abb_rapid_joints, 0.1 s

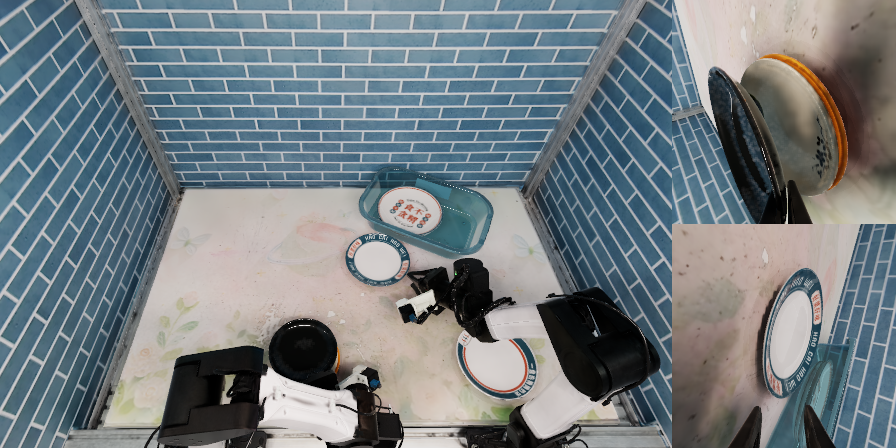R joints 18 95 29 34 -18 -101, 363 -139 66, 67 53 -51, 40 31 86, 29. L joints -88 100 53 -66 -44 -29, 124 109 69, 70 30 -65, -62 -21 -76, 5. Camera -127 67 878, 64 -1 -77, -1 -100 0
T_ROB_R: MoveAbsJ [17.8,94.9,29.3,33.7,-18.0,-101.0], vmax, fine, tool0;
T_ROB_R: g_MoveTo 28.7;
T_ROB_L: MoveAbsJ [-87.9,99.8,52.5,-65.9,-44.4,-28.7], vmax, fine, tool0;
T_ROB_L: g_MoveTo 4.7;

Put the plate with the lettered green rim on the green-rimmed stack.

T_ROB_R: MoveAbsJ [19.3,106.2,30.9,45.1,-16.4,-98.8], vmax, fine, tool0;
T_ROB_R: g_MoveTo 29.8;
T_ROB_L: MoveAbsJ [-88.1,103.9,49.7,-58.3,-45.5,-30.3], vmax, fine, tool0;
T_ROB_L: g_MoveTo 0.0;
